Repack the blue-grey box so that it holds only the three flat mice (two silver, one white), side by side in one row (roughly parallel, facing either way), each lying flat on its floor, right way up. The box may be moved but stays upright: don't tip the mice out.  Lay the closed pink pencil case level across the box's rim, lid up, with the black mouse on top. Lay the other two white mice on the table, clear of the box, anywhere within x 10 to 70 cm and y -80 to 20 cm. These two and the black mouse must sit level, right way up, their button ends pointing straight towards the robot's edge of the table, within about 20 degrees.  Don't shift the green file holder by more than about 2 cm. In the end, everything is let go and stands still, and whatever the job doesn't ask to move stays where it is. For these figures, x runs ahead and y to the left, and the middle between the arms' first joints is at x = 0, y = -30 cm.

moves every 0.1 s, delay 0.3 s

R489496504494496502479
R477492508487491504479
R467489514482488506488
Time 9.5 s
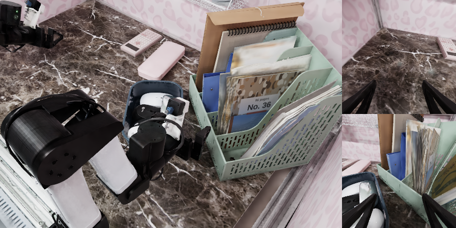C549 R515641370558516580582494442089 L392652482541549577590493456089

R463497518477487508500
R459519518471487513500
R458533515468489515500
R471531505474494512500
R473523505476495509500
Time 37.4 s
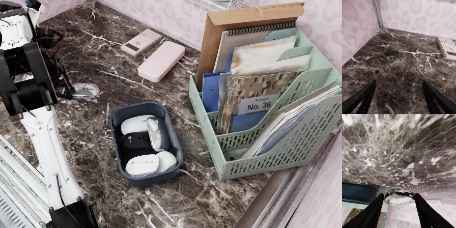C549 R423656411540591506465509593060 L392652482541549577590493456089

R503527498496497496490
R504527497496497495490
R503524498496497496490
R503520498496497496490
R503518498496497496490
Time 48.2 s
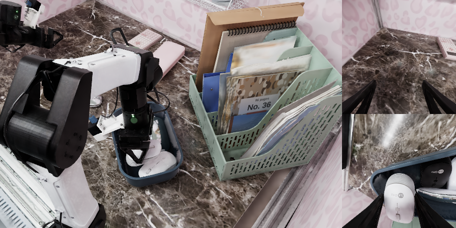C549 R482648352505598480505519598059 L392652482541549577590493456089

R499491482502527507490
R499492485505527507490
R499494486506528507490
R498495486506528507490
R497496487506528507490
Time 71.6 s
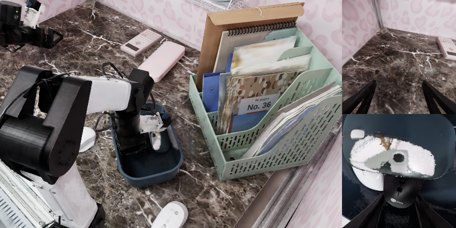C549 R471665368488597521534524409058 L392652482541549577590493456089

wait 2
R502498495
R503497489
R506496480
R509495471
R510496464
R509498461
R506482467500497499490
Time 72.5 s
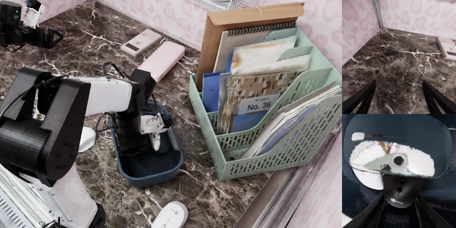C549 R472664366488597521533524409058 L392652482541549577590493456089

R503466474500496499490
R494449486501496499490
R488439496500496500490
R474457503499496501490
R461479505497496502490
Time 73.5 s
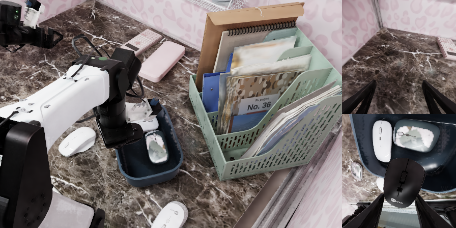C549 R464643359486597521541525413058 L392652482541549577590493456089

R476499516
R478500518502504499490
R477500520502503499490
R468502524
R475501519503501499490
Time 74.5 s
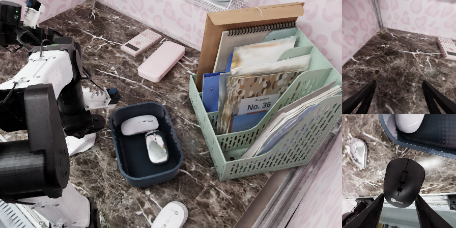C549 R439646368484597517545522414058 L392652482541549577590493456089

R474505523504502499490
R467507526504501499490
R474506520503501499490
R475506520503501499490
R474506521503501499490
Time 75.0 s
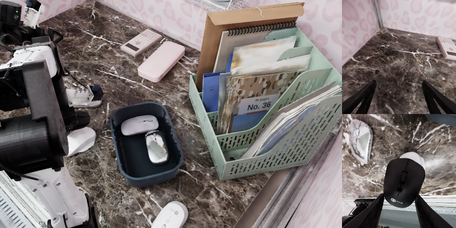C549 R426650374484597516548522415058 L392652482541549577590493456089

R470507523503500499490
R475507517503500499490
R487512512503501499490
R496517509503502498490
R500520508502502498490
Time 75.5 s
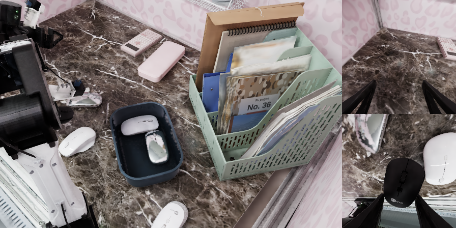C549 R413653381483597516550522416058 L392652482541549577590493456089

R500522505502501498490
R501521502
R502518501
R502516501
R503516501
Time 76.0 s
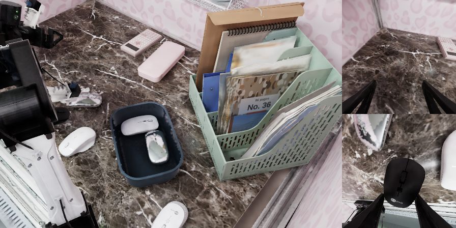C549 R409658384483597517550524417058 L392652482541549577590493456089

R504516499
R504517499
R504514499
R504511499
R504508499
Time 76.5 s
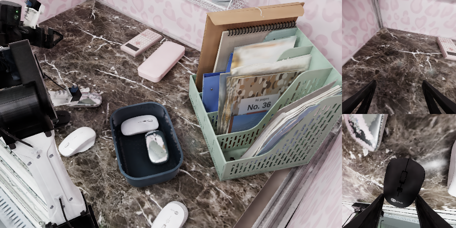C549 R409662384483597518550525417058 L392652482541549577590493456089

R504507498
R504506498
R503504499
R502502500
hold
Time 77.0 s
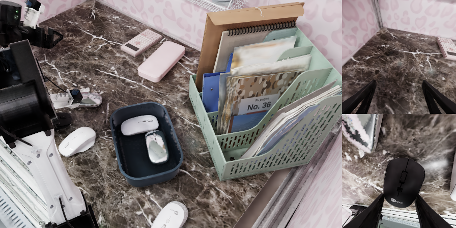C549 R409664384484597519550524417058 L392652482541549577590493456089

hold
hold
hold
R500498499499500500514
R501495499499500500511
R504478496499500500507
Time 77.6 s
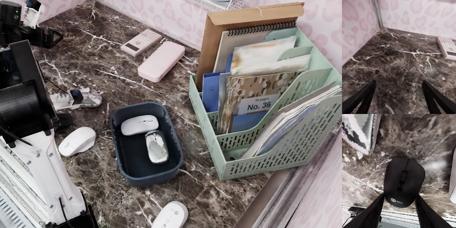C549 R410665384485597519550524417058 L392652482541549577590493456089

R507461494
R519459492499493498500
R529460491500486497500
R541474488498480495500
R546484484496476494500
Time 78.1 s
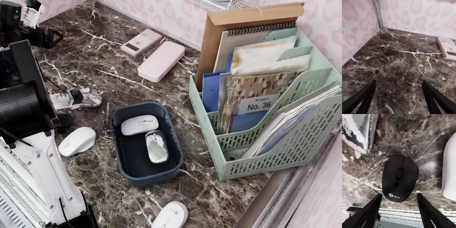C549 R411662382486598517550521416068 L392652482541549577590493456089

R532490485496479495500
R531489483496478495500
R533487482497476495500
R528487484498479497500
R534484485498480496500
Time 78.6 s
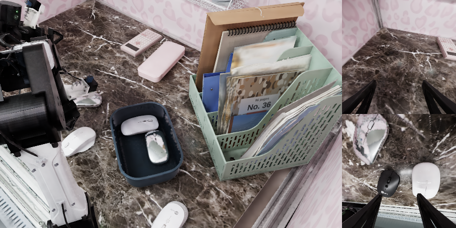C549 R426655381490599513565516426068 L392652482541549577590493456089

R535483485498478495500
R529484486498480495500
R534483485499479494500
R536482484499477493500
R531483486499480495500
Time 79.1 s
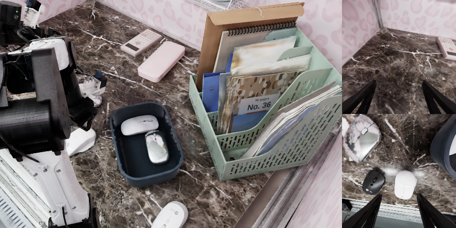C549 R438653377494600508581509442068 L392652482541549577590493456089

R536486485499479494500
R537488483499476493500
R531490485500480494500
R533490485500479494500
R535491486500477493500
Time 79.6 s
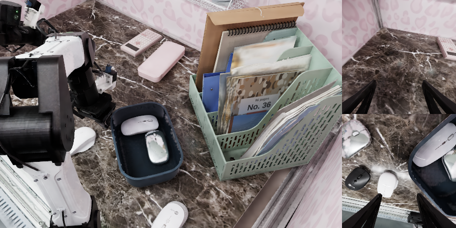C549 R451649374500600506592502460068 L392652482541549577590493456089

R530493488500480494500
R534495488501479494500
R535496489502476494500
R529496492503480495500
R531497493504479494500
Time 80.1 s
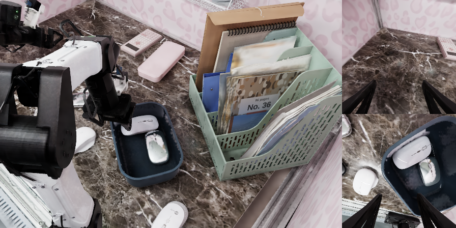C549 R465648369507600505598494480068 L392652482541549577590493456089

R528499496504479494500
R528500496504479495500
R521497499504484496500
R516496501505485497500
R514496501505487497500
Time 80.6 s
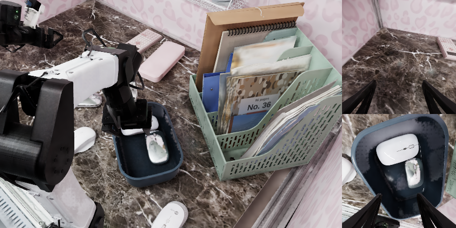C549 R479650364513599507599487503068 L392652482541549577590493456089

R514496499505489497500
R512496500504490498500
R510495501504491498500
R509495501504491499500
R508496500504492499500
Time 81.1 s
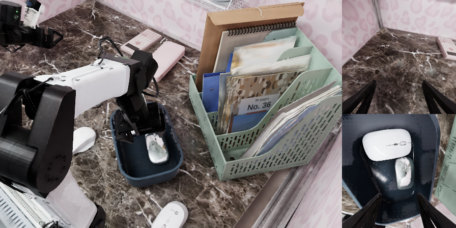C549 R486651363515598510598483514068 L392652482541549577590493456089

R507496500504493499500
R505495501504493500500
R503494502504495500500
R501494503504496501500
R498494503504497501500
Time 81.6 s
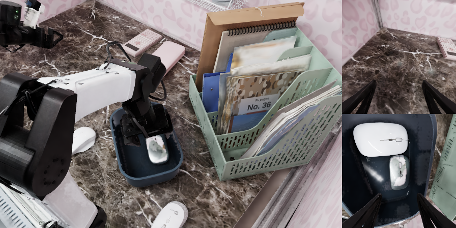C549 R490652362517598512596481521068 L392652482541549577590493456089

R498494502503497501500
R498494502503498501500
R498494502503498502500
R498495502503499502500
R498496501
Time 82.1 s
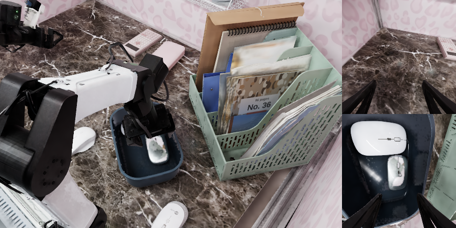C549 R491652363518598513595480523068 L392652482541549577590493456089

R498498501
hold
hold
hold
hold
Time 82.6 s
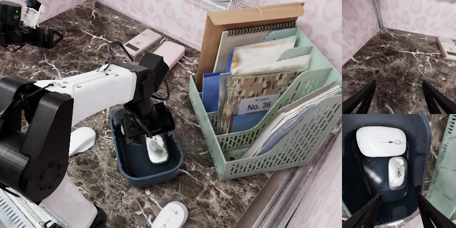C549 R490651363516597516595480524068 L392652482541549577590493456089

hold
R500511504500499502500
R500520508500498503500
R500522509499497503500
R500526508499498503500
R501524507
R502522506
R502520505
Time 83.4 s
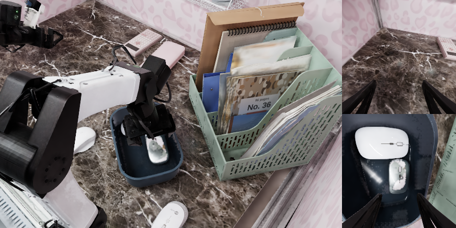C549 R490655364513598516595483525068 L392652482541549577590493456089

R502515504
R502514504
R501514503
R501516502
R500517501
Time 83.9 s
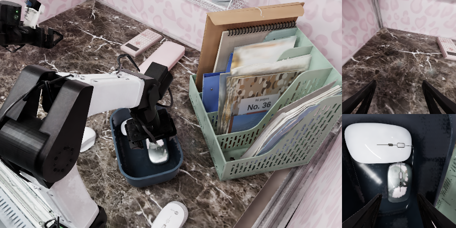C549 R491660366513598517595483526068 L392652482541549577590493456089

R500516501
R500513501
R500510501
R500508500
R499508499
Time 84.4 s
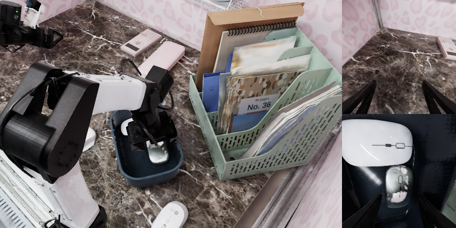C549 R491663367513598517595483526068 L392652482541549577590493456089

R499508499
R499508499
R499507499
R499505499
hold
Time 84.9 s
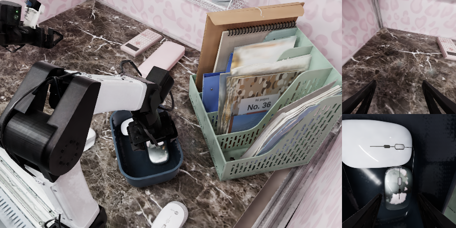C549 R492664367513598517595483526068 L392652482541549577590493456089

hold
hold
hold
R500500500499500500477
R500500500500500500477
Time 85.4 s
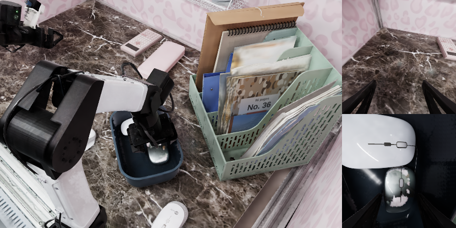C549 R491665367512598516595484526068 L392652482541549577590493456089

R500499500500500500488
R500499500500500500489
R500499500500500500489
R500499500500500500489
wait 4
R496495496500506500490
R493490491500512500490
R492490490500520500490
R493490491501525499490
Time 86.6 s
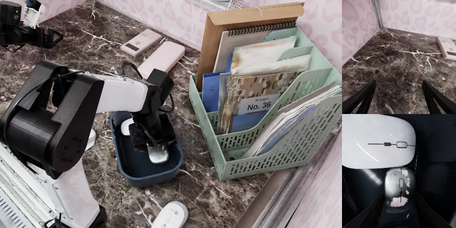C549 R491666367512598516595484526056 L392652482541549577590493456089

R494493492501529499490
R495496492500531499490
R495496492500532498490
R496496493501533498490
R497495495501533497490
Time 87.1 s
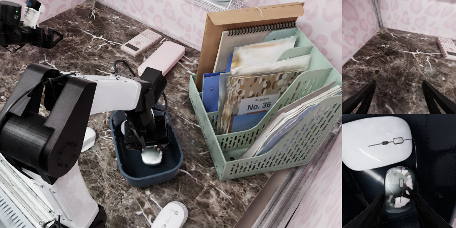C549 R488664364513598512599486504056 L392652482541549577590493456089

R498495497501533497490
R499495500501533497490
R500495503501533497490
R502495505501533497490
R502495506501533497490
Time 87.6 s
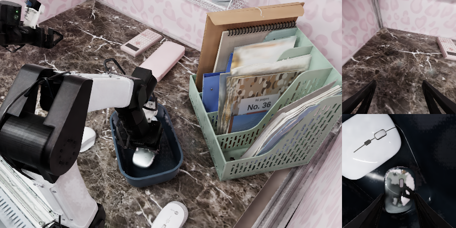C549 R484664362516599506594487470056 L392652482541549577590493456089

R502495506501533497490
R501496506501533496490
R501496506500533496490
R501496506500533496490
R502496506500533496490
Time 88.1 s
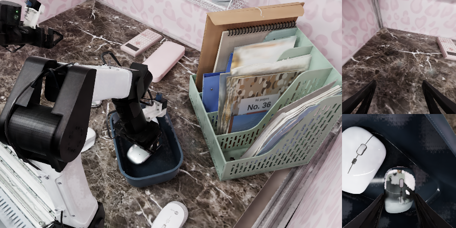C549 R483664364516599500577488438056 L392652482541549577590493456089

R502497505500532496490
R502499503499527496490
R502501503499521496490
R502503503499516496490
R502502503499512496490
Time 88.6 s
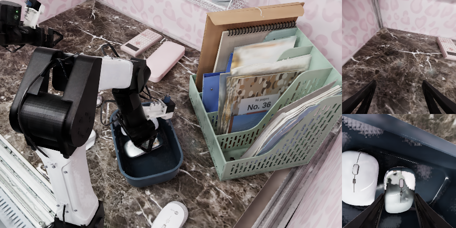C549 R481664367515599495550488414056 L392652482541549577590493456089

R503500502500508496490
R503499501500505497490
R503499500499503497490
R503499500499502497490
R503499500499502497490
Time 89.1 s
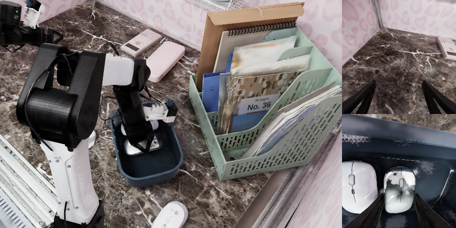C549 R481665368514599492536487407056 L392652482541549577590493456089

R503499500499501497490
R503499500
R502499500
R502499500
hold
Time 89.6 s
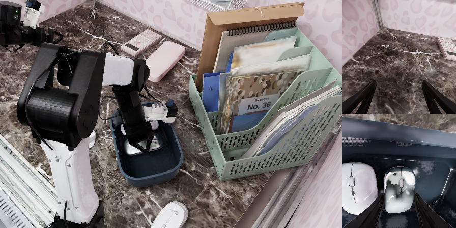C549 R481665369515598491533486407056 L392652482541549577590493456089

hold
hold
hold
R500497500500500501514
R499495500500500501510
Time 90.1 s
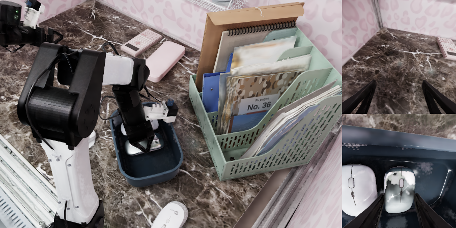C549 R482665369517598491533485407056 L392652482541549577590493456089

R499479501500500501507
R498464502
R493448504
R488439504
R477454508501503501500
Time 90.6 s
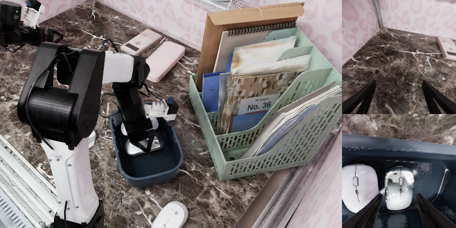C549 R482662369517598490533485407066 L392652482541549577590493456089

R469474510501505501500
R465491512501507502500
R464501516500509502500
R465504522502510502500
R466505524503510502500
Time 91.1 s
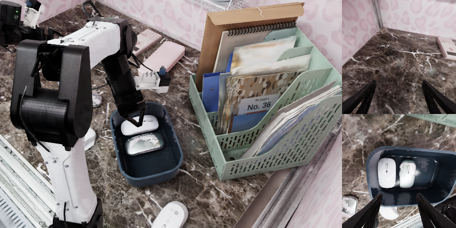C549 R474645378518598495533489406067 L392652482541549577590493456089

R465505524503510503500
R465505525503510503500
R465506525503510503500
R464506524503510503500
R464506524503510503500
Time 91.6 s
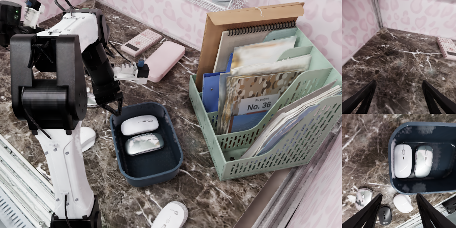C549 R462646387519598497526492404067 L392652482541549577590493456089

R465506524503510502500
R465506524502510502500
R466506523502510502500
R469506520501509502500
R479505511500507501500
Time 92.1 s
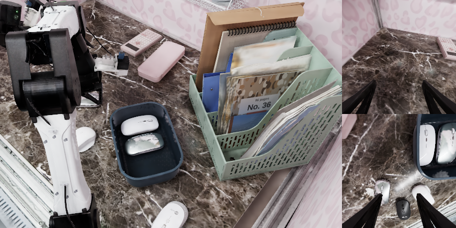C549 R447647400518598502518499402066 L392652482541549577590493456089

R483505508499506501500
R486504506498506500500
R486505508499505500500
R487506505498504500500
R491506501498503500500
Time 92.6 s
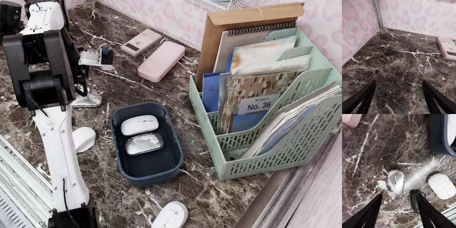C549 R436648409518598505511503401066 L392652482541549577590493456089

R493505501498503500500
R495504501498503500500
R494504503498503500500
R494505502
R494506501
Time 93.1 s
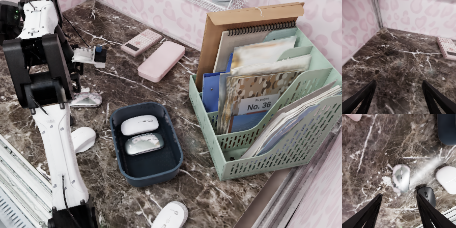C549 R431648412517598506507505400066 L392652482541549577590493456089

R497506498497501499500
R499506496
R501505495
R501505496
R501505496
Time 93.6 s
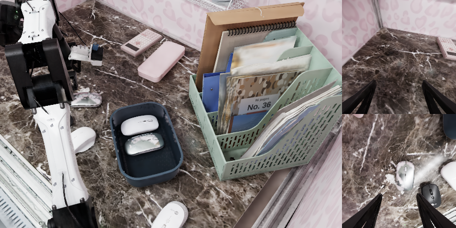C549 R429648415517598506505506400066 L392652482541549577590493456089

R501505497
R501505497
R501505497
R501505498
R501504498
R500502499
hold
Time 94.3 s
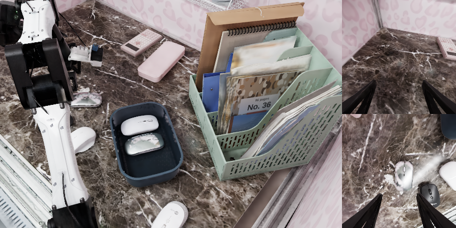C549 R429649414518598505504504400066 L392652482541549577590493456089

hold
hold
hold
R501506498497500506510
R501512495494501511510
R501523494492501512506
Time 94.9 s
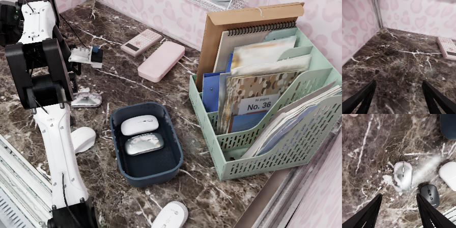C549 R429650414518598504504503400066 L392652482541549577590493456089

R502526497493500512500
R499521501497499509500
R496519503499499507500
R495517504500498506500
R497515505500499505500
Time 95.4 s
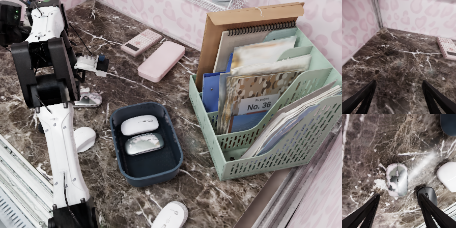C549 R431656410512599495502494400076 L392652482541549577590493456089

R497514504500499504500
R497513503501499504500
R498512502501499504500
R498510503501499504500
R498505506503499504500
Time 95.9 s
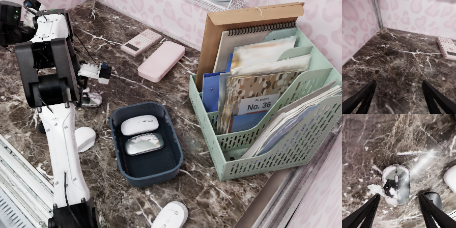C549 R430663410510599492503492400076 L392652482541549577590493456089

R498504506503499504500
R498503505502499504500
R498498506502499504500
R498497506502499504500
R498497505502499504500
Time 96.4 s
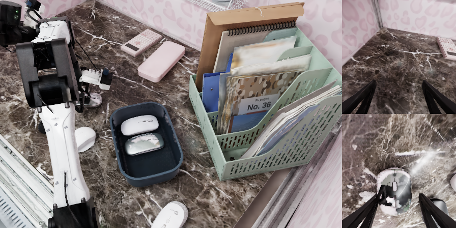C549 R430667409510599491503491400076 L392652482541549577590493456089

R498497505502499504500
R498497505502499504500
R499496504502500503500
R500496503
R499496502
R499496501
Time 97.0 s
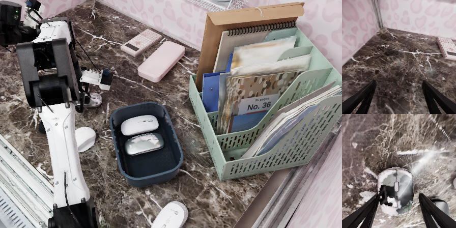C549 R430668410508599492504492400076 L392652482541549577590493456089

R500496501
R500496500
R500496500
R500497500
R500497500
R500496500
R500497500
R500497500
R500498500
hold
